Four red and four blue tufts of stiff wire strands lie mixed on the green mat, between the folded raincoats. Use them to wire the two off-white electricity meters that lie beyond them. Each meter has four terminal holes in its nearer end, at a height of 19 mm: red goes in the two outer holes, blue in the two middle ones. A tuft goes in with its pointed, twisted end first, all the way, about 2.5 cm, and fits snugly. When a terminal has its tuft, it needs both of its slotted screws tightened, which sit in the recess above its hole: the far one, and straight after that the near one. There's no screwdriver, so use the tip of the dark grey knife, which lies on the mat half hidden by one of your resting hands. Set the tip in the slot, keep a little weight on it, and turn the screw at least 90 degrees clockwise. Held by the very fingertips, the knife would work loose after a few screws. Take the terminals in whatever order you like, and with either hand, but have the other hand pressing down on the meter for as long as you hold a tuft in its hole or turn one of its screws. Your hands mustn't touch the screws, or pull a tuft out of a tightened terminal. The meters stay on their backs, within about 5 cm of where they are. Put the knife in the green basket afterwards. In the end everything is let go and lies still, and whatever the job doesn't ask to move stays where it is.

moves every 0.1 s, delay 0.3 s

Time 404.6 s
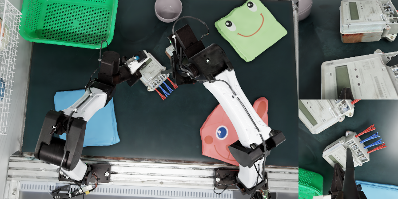C582 R526687303479596518510520402018 L499719317569557545553501415000

R508501495499500496490 L498509495496500502500
R505501495 L498509495496500502500
R501500496 L498509495496500502500
R499500497 L498509494496500502500
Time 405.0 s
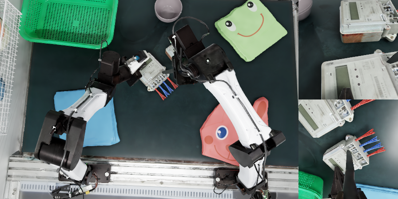C582 R528687302483597518510520403018 L499719317569557545553501415000

R498500497 L498509494496500502500
R499500497 L498509495496500502500
R498500497 L498509495496500502500
R498500497 L498509494496500502500
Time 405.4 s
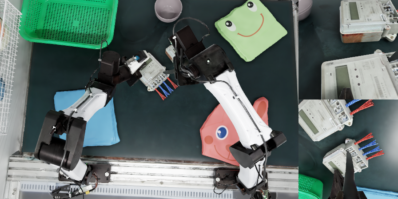C582 R529687302485597518510520402018 L499719317569557545553501415000

R498500497 L498509494496500502500
R498500498 L498509495496500502500
R498500498 L498509495496499502500
R498500499 L498509494496500502500
R497500500 L498509495496500502500
R497501500 L497509495496499502500
R496501500 L498509495496499502500
